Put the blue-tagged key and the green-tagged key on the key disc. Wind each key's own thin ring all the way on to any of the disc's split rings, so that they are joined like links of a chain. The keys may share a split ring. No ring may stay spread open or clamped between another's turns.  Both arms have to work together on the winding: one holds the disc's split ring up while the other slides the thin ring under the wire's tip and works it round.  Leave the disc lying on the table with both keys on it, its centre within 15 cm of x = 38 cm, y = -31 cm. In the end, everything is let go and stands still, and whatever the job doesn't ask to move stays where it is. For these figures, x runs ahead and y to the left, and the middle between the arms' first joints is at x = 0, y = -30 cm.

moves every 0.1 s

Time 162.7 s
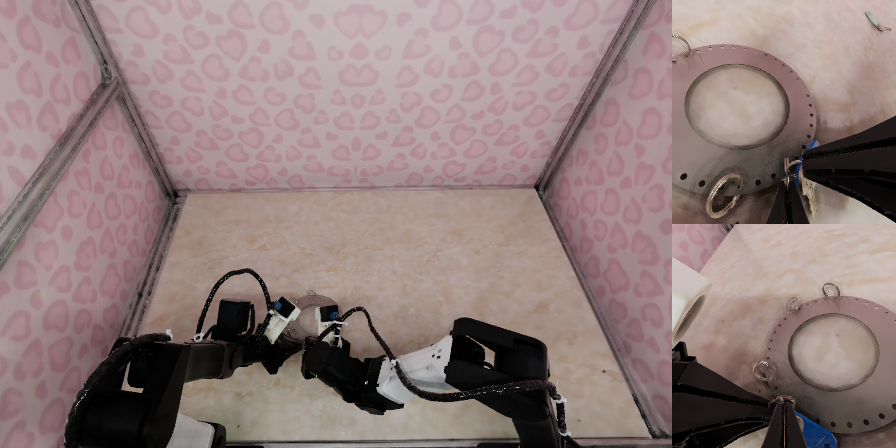C550 R482712341449552568585540534002 L477721339571564529561465429002

L499498499
L499498499
L499498499
L499498500
hold
hold
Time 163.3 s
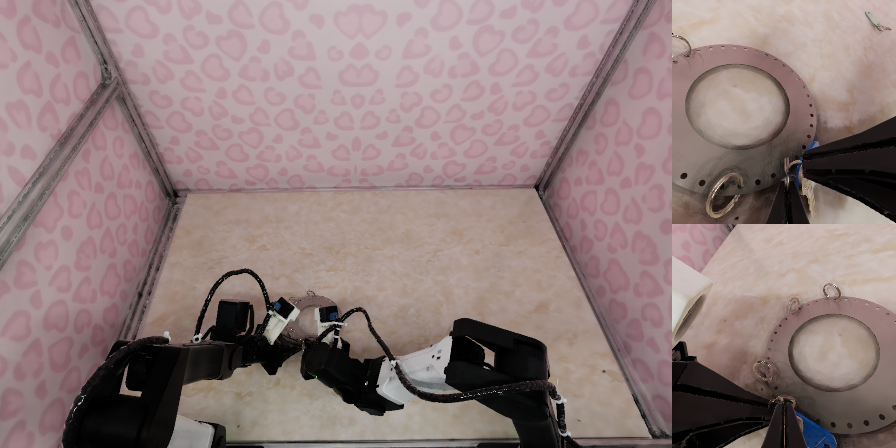C550 R481712340448551568585541534002 L477720338571564529561464430002

hold
R501500502
R501500502
R502500502 L500499501502499499500
R503501502 L500499501503499498500
R503501502 L500499501503498497500
R504502502 L500499501503498496500
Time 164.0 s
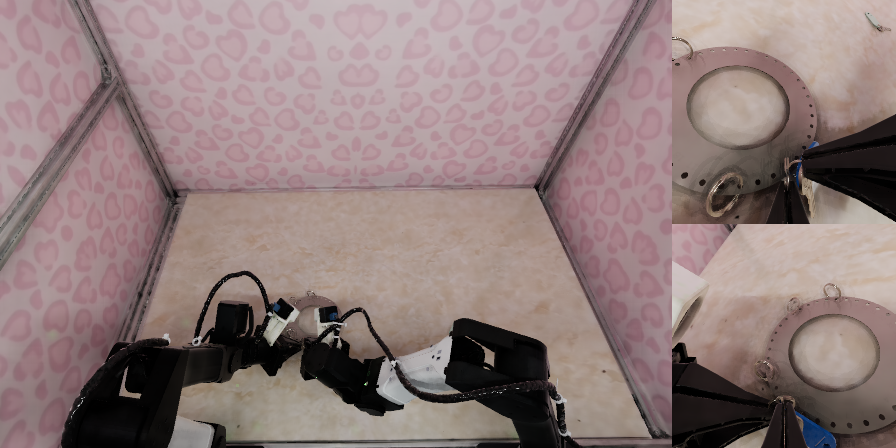C550 R481712340448551568585541534002 L477720338571563531562466429002

R505502502 L500499501503498495500
R506503502 L501498501502498495500
R506503503 L501498501502498495500
R507504502 L501499501502498495500
R507504502 L501499501501499495500
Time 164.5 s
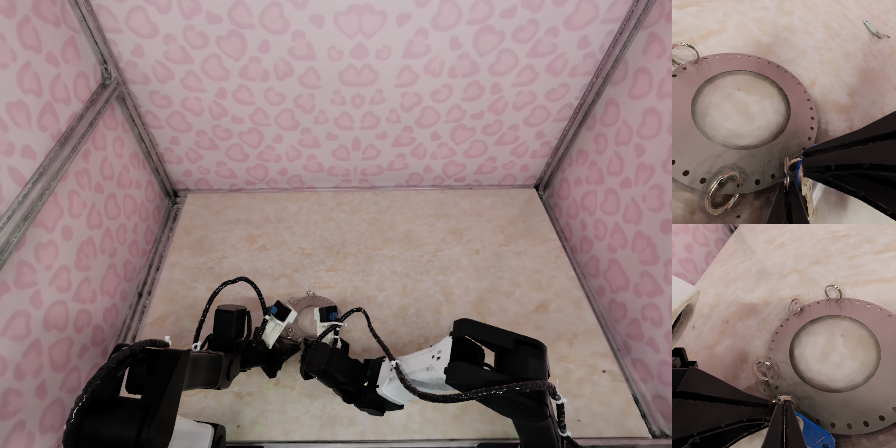C550 R481711340447551568584541534002 L476720338572560535562467429002

R508505502 L501499501500499496500
R508505502 L501500500499500496500
R508505502 L501500501499499497500
R508505502
R508505502
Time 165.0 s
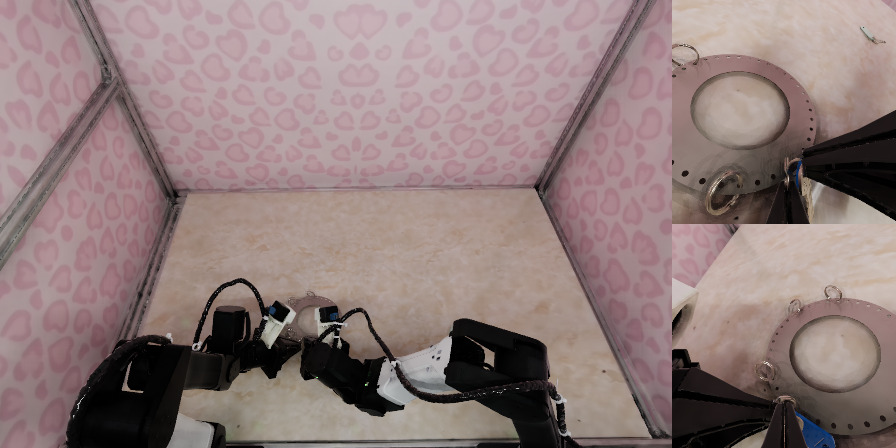C550 R481711340447550568584542534002 L477720338574558535562465429002

R507505502
R507505502
R506505502
R506505502
R506505502499501497498
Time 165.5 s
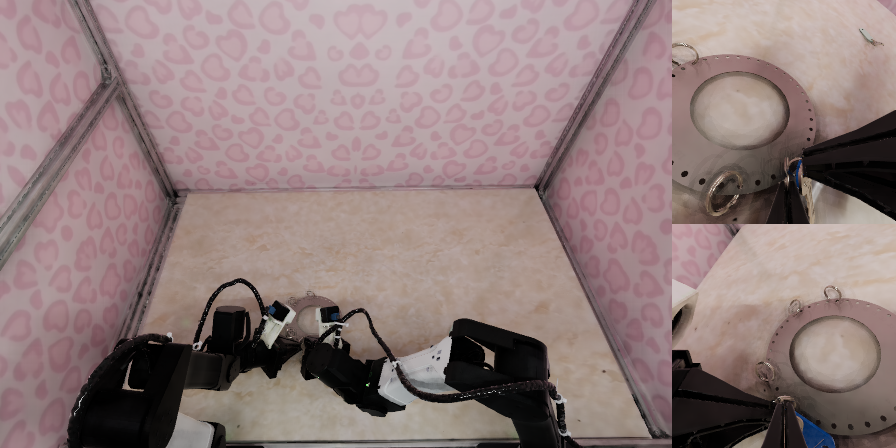C550 R481711340446550568584543535002 L477720338574557535561464430002

R506505501499501497498
R506505501499501497498 L499500500
R506505501499501497498 L498500500
R506505502499501497498 L498499500
R506505501499501497498 L497499499
R506505501499501497498 L498499499
R506505501499501497498 L497499498
R506505501499501497498 L498499498
R506504501500501497498 L498499498
R506505502500501497498 L498499499
R506505501500501497498 L498499499
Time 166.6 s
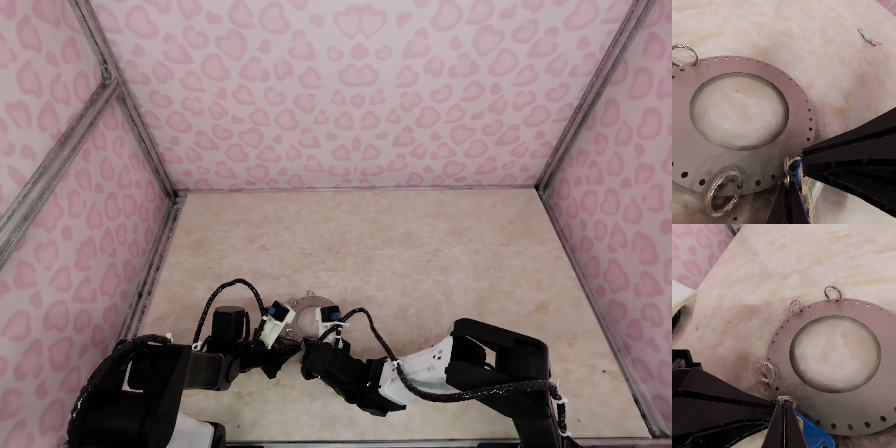C550 R481711340446550568583543535002 L477720338574557535561464429002

R506505502500501497498 L498499499
R506505502500501497498
R506506502500502497498
R507506503500502496498
R507506503500502496498
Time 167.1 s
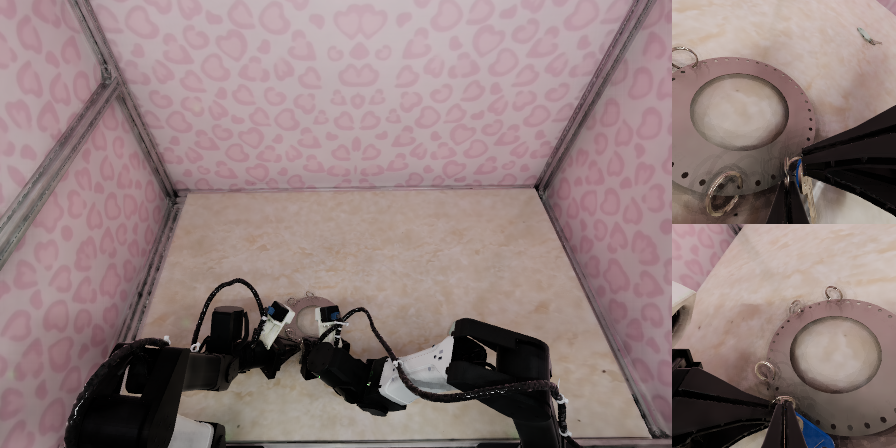C550 R481711340445550567583544535002 L476720338574557535561465429002

R507506503500502496498 L499500500
R507506503500502496498 L499499499
R507506503500502496498 L498499499
R507506503500502496498 L498498499
R508507503501503496498
R508507504501503496498
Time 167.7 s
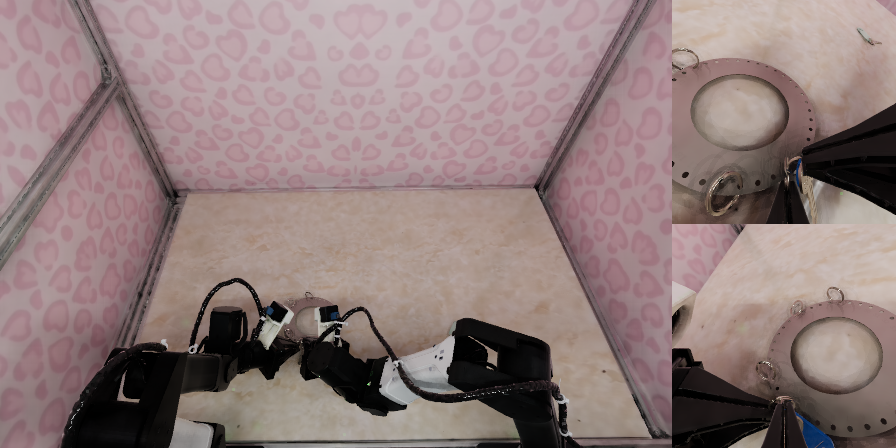C550 R481711340444550566582544536002 L476719337574557535561465429002

R509508504501503496498
R509508504501503495498
R509508504501503495498
R509508504501503495498
R509508504501503495498
R509508504501503495498
R508508504501503495498 L501501501
R507507504501503495498 L502501502
R507507503501503495498 L503502502
R506506503501503495498 L505502503
R505505503501503496498 L505503504
R504505503501503496498 L505503506
R503504503501503496498 L506502507
R502502503501503497498 L506502508
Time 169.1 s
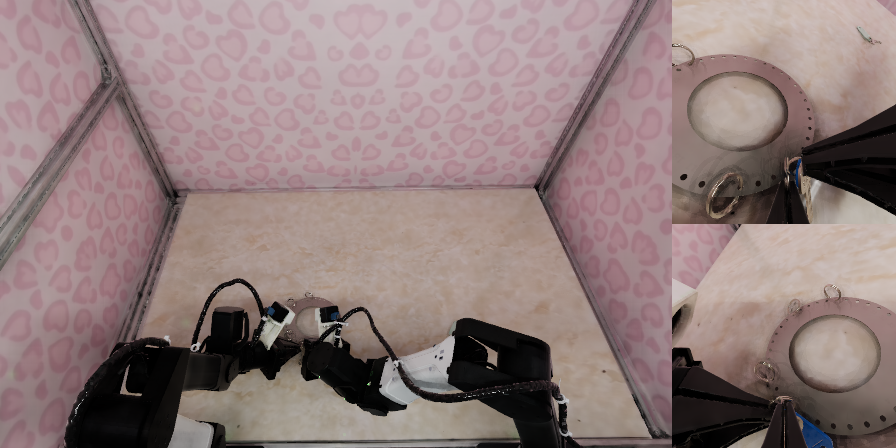C550 R481711340445551566583543535002 L477720337574558534561463430002

R501500502501503497498 L506501509
R499499502501503498498 L506501509
R498498502502502498498 L505500509
R497497501 L504499509
R496497501 L503499508
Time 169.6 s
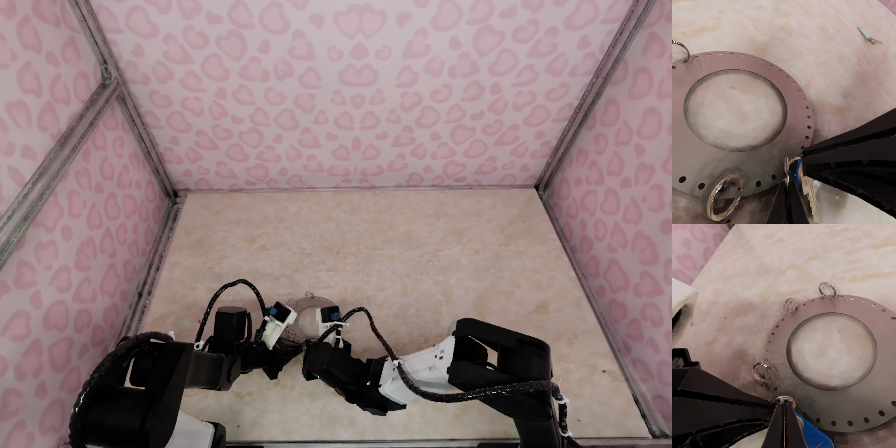C550 R482712340447552567584541534002 L478721338574558534561463430002

R496497501 L503499508
R496497501 L502498507
R495496500 L501498507
R494497499 L501498505
R494498498 L500499504
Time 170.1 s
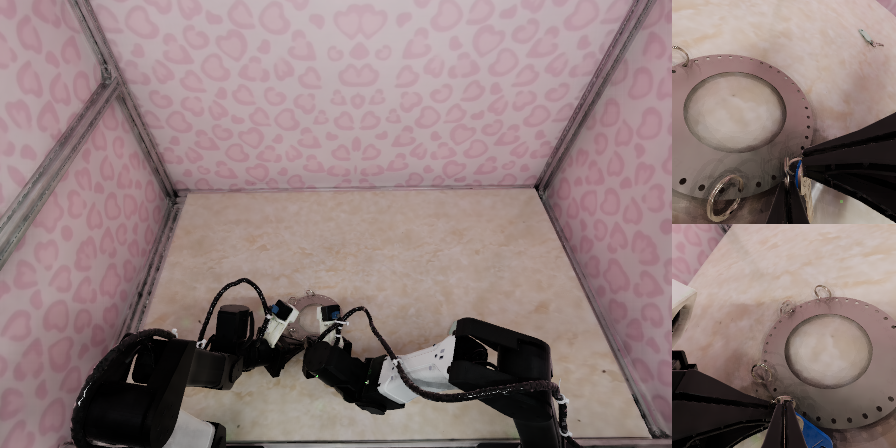C550 R483712341450552569586539532002 L479720339574557535561464430002

R493499497 L499500502
R493499496
R493499496
R494499496
R495499497
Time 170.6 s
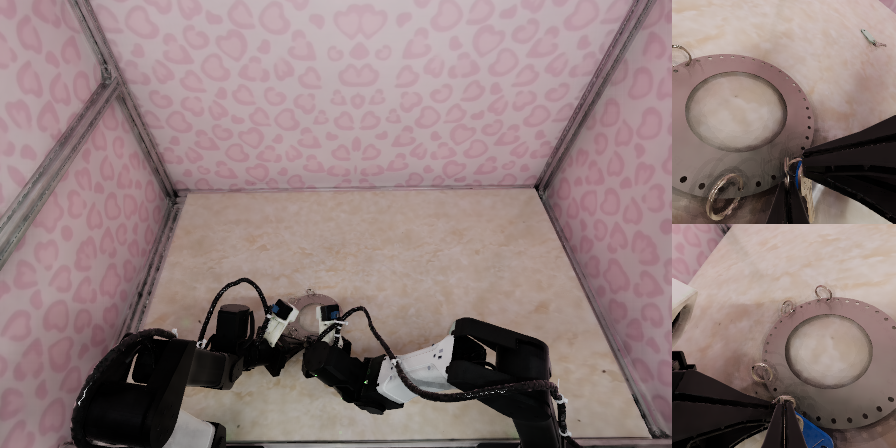C550 R483712341451552570586539532002 L478721339574558536562465430002

R496499498
R496499498
R496499498
R497498498
R497498498
R498498499
R498498499
R498498499
R498498499
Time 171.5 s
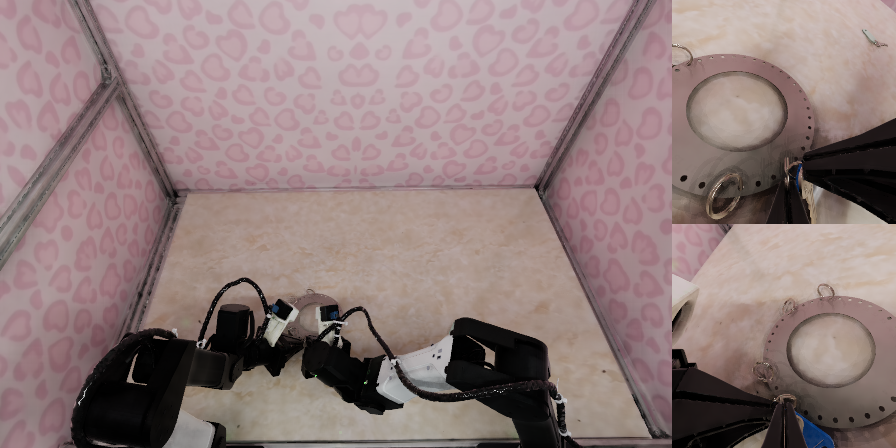C550 R482712341450552569586539533002 L478721340573558536562465430002

R498498499
R499497500
R499497500
R500496499
R502496498
R503495496
R504495494
R505495494499501502498 L500501499498502505500
R506496494498502502498 L500501499496504510500
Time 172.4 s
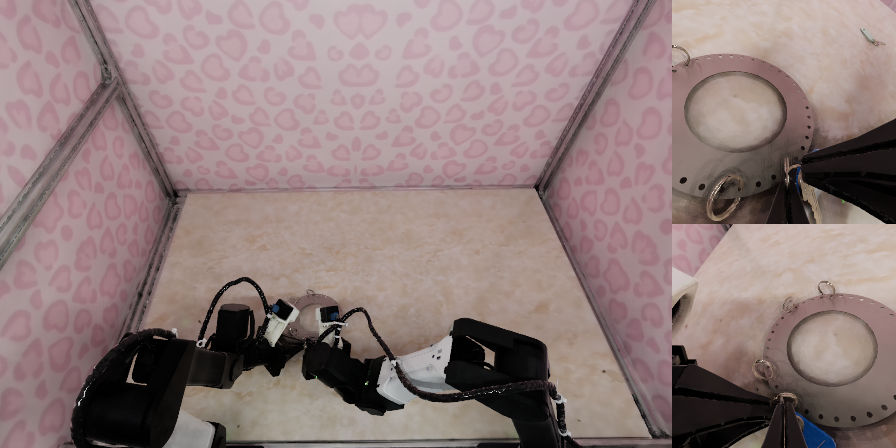C550 R482713341449552569586539533002 L479721339573559534561464429002

R506495495497503503498 L499502500495504514500
R507496495496504504498 L498502501496504518500
R507496494495503504498 L497505500495504519500
R506496494495503504498 L495507500495504521500
R505493494496502503498 L492511499494503522500
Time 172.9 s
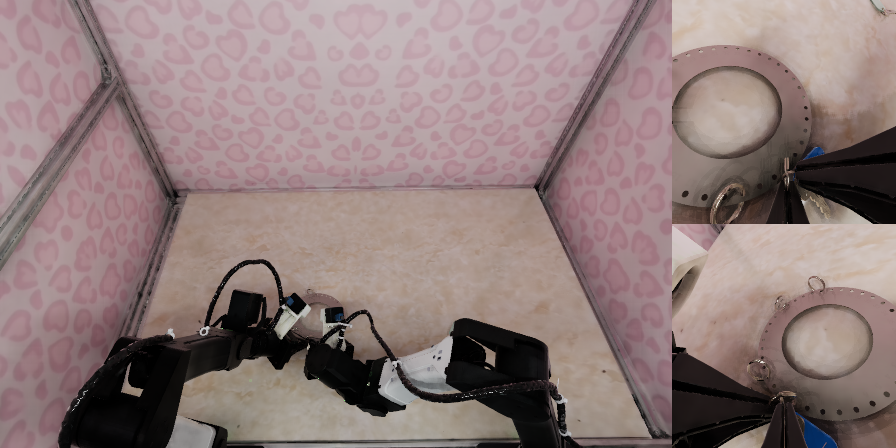C550 R484714341451553569586542528002 L480719340566571524560470426002

R504493495497501502498 L491512499494503523500
R503493495 L490512500495501518500
R503492495 L490511500497499514500
R502491495 L489511500498498510500
R501491496 L490510501499497509500
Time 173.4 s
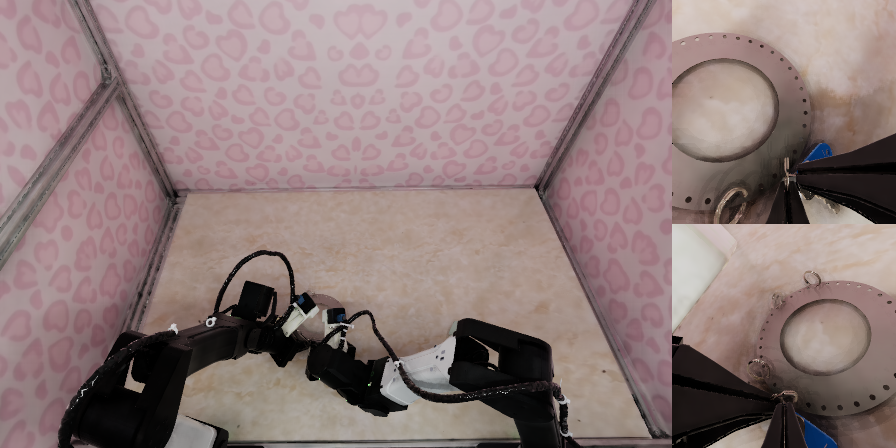C550 R485714340451555568586543527002 L481720339559578518558473423002

R500491499 L489509502499496509500
R499492499 L488510503499496509500
R498492500 L487510503499496509500
R497493500 L488510503500496508500
R500499503 L493505502500498504500
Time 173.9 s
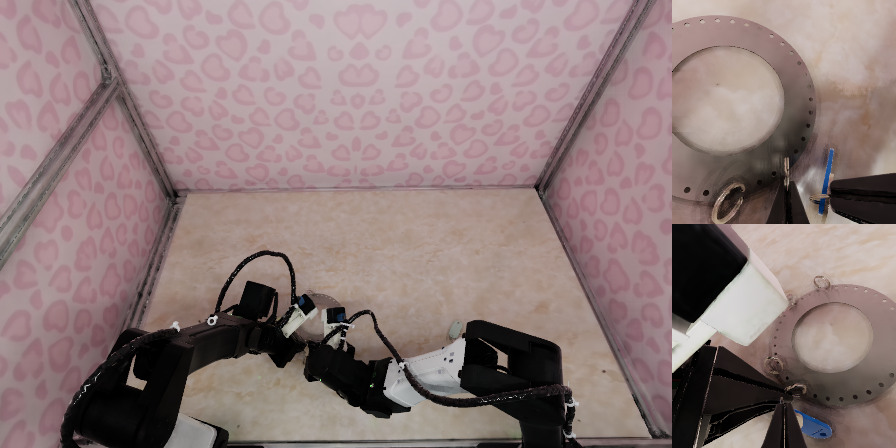C550 R484710338448553567584546528002 L478722339553582519562477425002

R503507505 L497501501
R504508505500502498498
R504508505500502498498
R504508504
R503508502
R503507502
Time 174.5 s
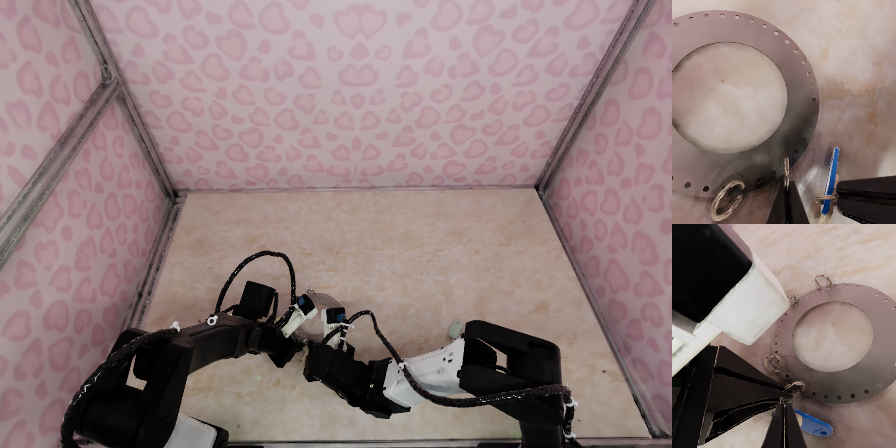C550 R484711338448553567584546528002 L478722339552583519562478425002

R503506502
R502503502
R502501501
hold
hold
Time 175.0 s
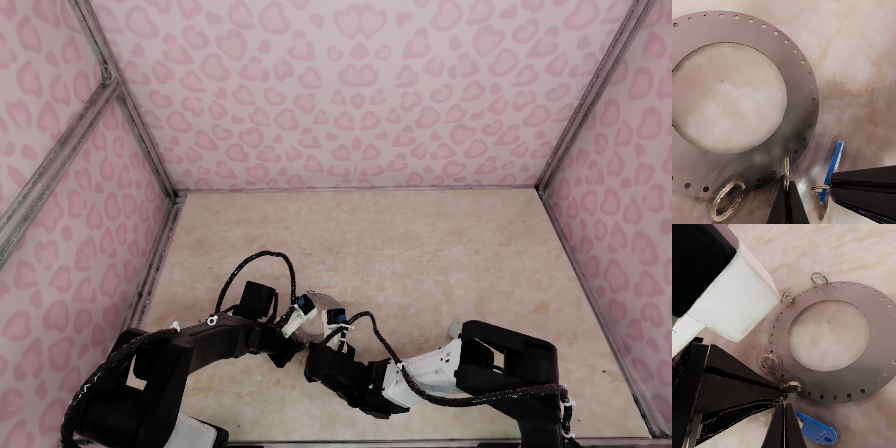C550 R484712338449553568585545528002 L478722339552583519562478425002

hold
hold
hold
hold
L500500500500499500510
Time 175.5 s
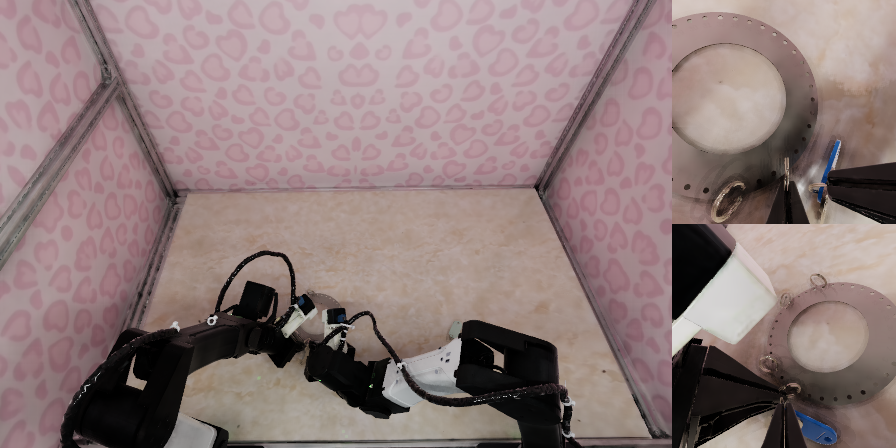C550 R484712338450553568585545527002 L478722339553583519562477425003

L500501500500499500510
L500501500500500500507
hold
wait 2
L500500500496501504500
L499500500492502508500
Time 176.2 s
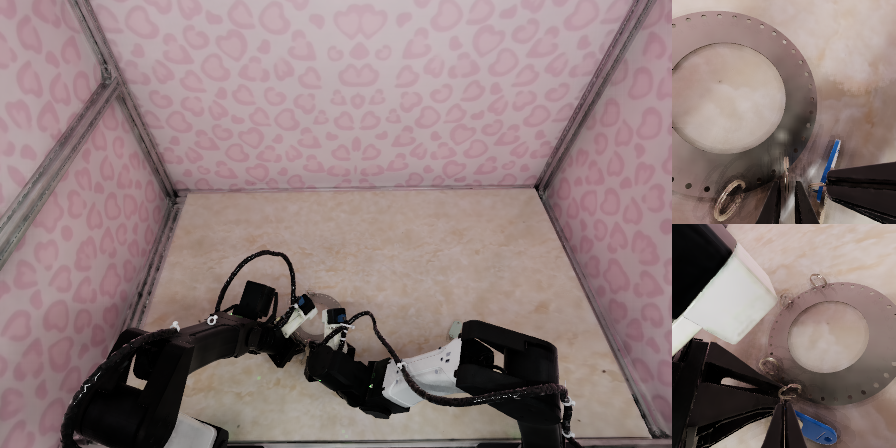C550 R484712338450553568585545527002 L478722339553583518562477425011

L499499501488504512500
L497501499486505514500
L496504492484505516500
L493506488482505517500
L492505486482506517500
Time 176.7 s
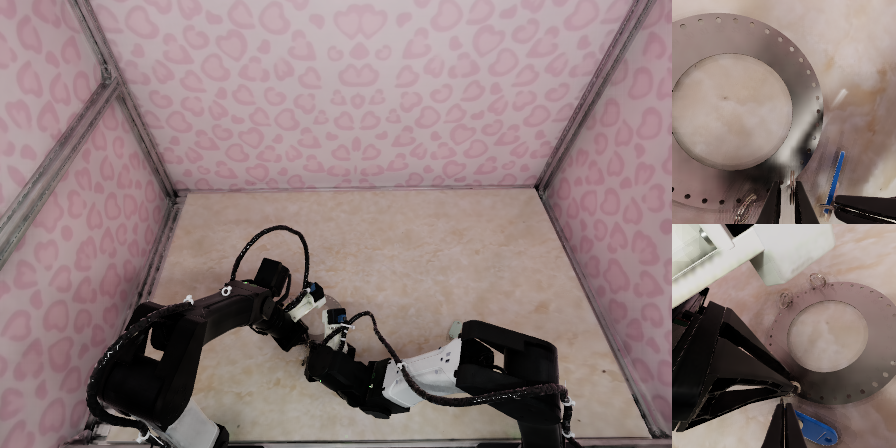C550 R484712338450553568585545527002 L479720343542591503562474426011

L491504487482506518500
L491504487486505514500
L492505486490504510500
L492505486493502507500
L493504488495502506500
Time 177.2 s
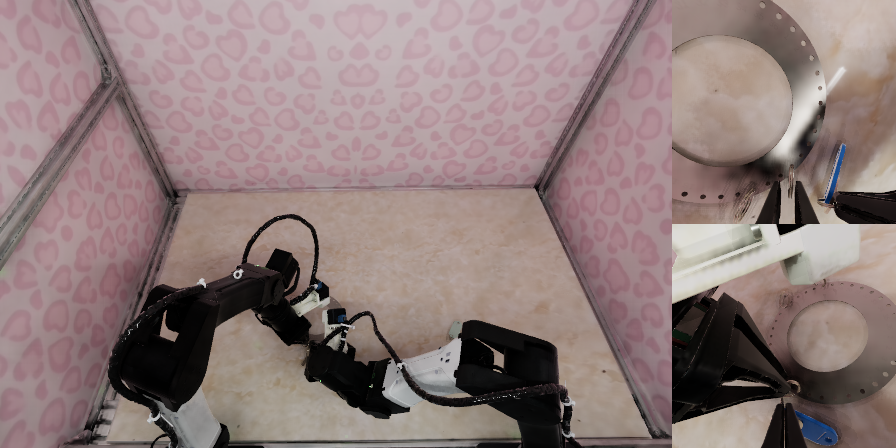C550 R484712338450553568585545527002 L478720342534594492562471427011

L495504491497502505500
L496504493498502505500
L497503495498502504500
L497502497498501502500
L498501499
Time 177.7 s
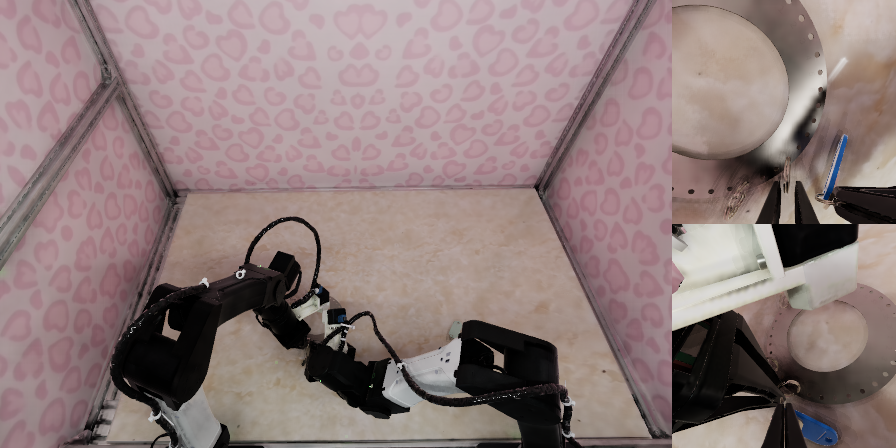C550 R484712338450553568585545527002 L477721339530595488562472427011

hold
L501499502
L501499502
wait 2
L500499501502499496500
L501499501503498493500
L501500499504497489500
L501499498504496487500
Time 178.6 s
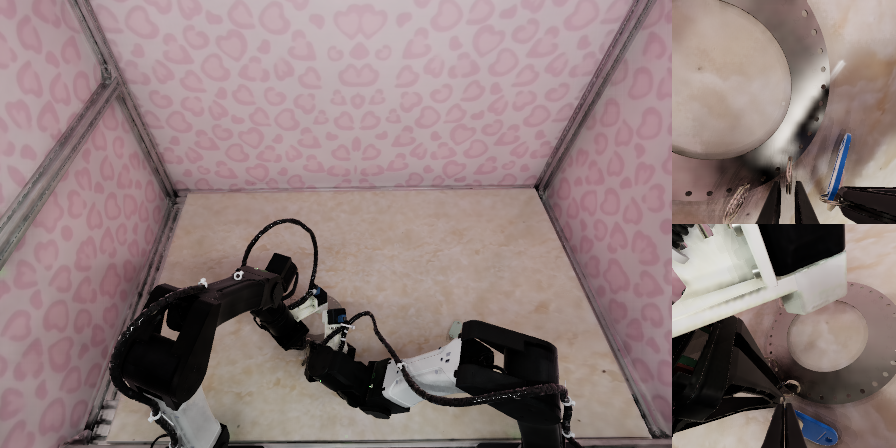C550 R484712338450553568585545527002 L476722339533594489562470428011

L503497499505496485500
L506496502507497484500
L506496502506498487500
L506495502505499491500
L506495502504500494500
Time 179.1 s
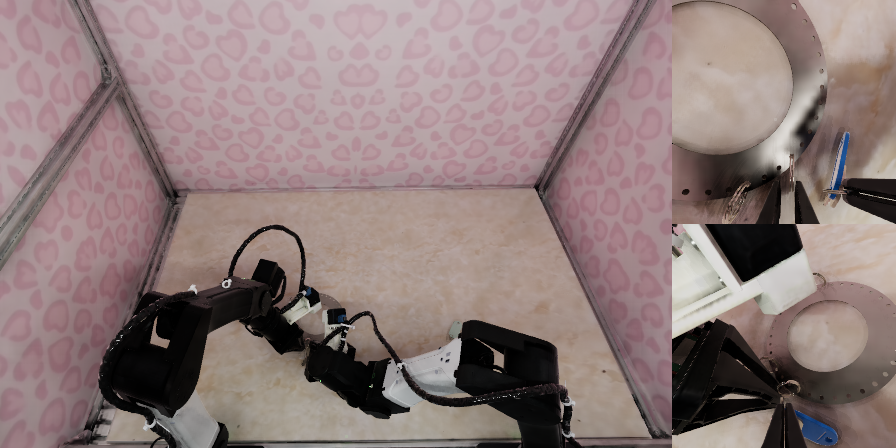C550 R484712338450553568585545527002 L476722339544590494562466429011

L504496500503500495500
L503496499502500496500
L503496498501500496500
L502496499501500497500
L501498499
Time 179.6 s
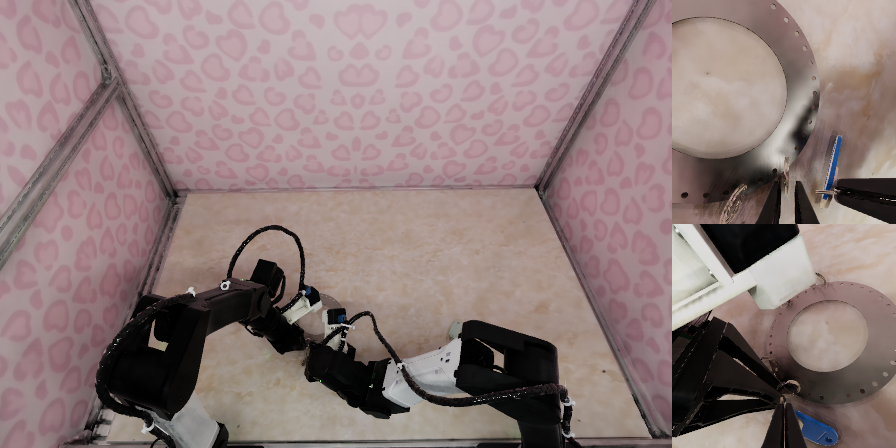C550 R484712338450553568585545527002 L477721339547588496560465428011

L500499499
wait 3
L499501501
L499501502
hold
hold
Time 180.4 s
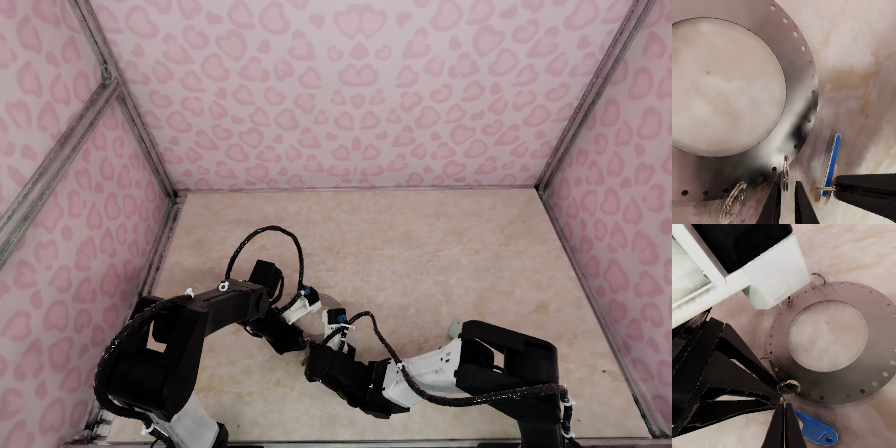C550 R484712338450553568585545527002 L477721339547588496560464428011

hold
hold
L500501501500500500495
L500501501500500500495
L500501501500500500495
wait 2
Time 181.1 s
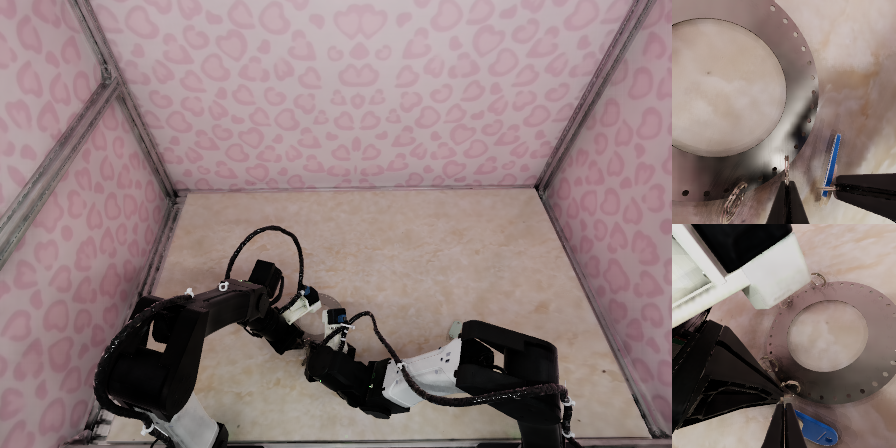C550 R484712338450553568585545527002 L477721339547588496560465428002

hold
hold
hold
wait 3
R500500502500498502498 L499499500499500502500
R500501503500497505498 L499498500498501503500
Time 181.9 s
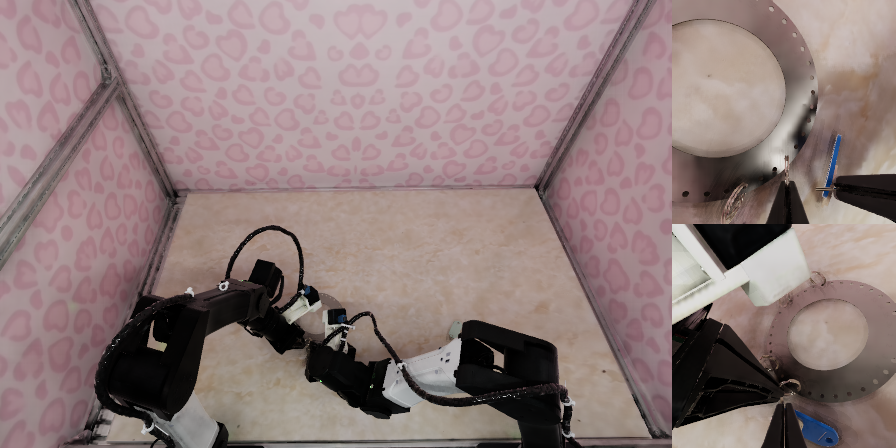C550 R485712338450554568585545527002 L477721340548588496560464428001

R500501504500495508498 L499497500497501504500
R497498504501494511498 L499496499497502505500
R494496504501492512498 L498495497497502505500
R492495503502491513498 L498496496497502505500
R490495503502493510498 L498497494497502504500
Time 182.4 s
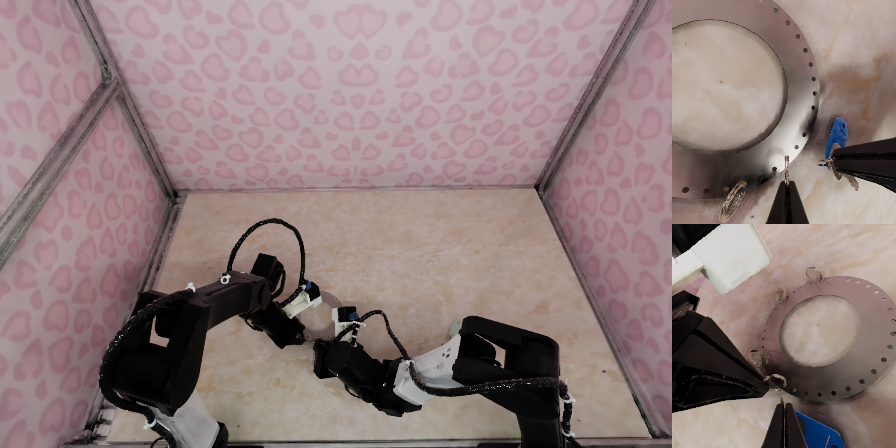C550 R488713341442549565579554530002 L477720341545589494561465429001

R489497502502494507498 L499499494497502504500
R488499501502495504498 L499500494498502503500
R489501502501496502498 L500500495498501503500
R491502502501497501498 L500499495
R492501502501497501498 L500499496
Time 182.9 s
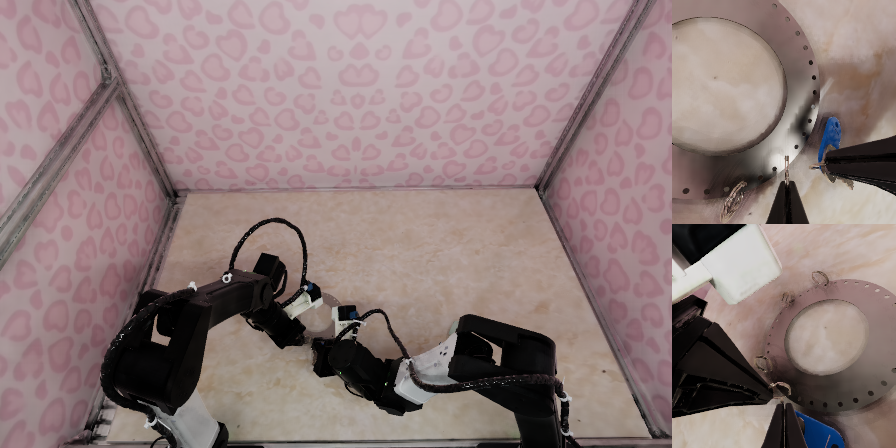C550 R487713341439547564577556531002 L477720340543590492560465428001

R492500502501497501498 L500499498
R491499502501497501498
R492499502501497501498
R492499502501497501498
R493499501
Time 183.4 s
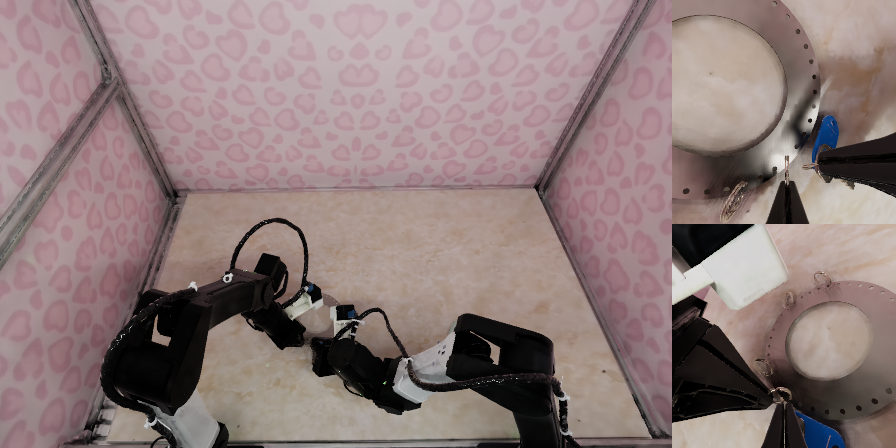C550 R486714341438547563576556533002 L477720340542590491560465428001

R495499501
R497499500
R498499500
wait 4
L501498500
L501498500
L501497499
L501497499
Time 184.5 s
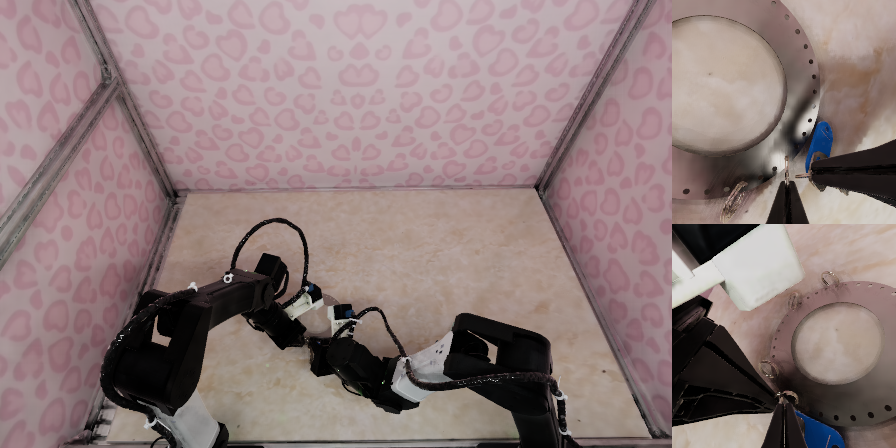C550 R484713341437546562575556534002 L477720340542590492561465429001

L501497498
L501498497
L500499497
L500500497
L499501497
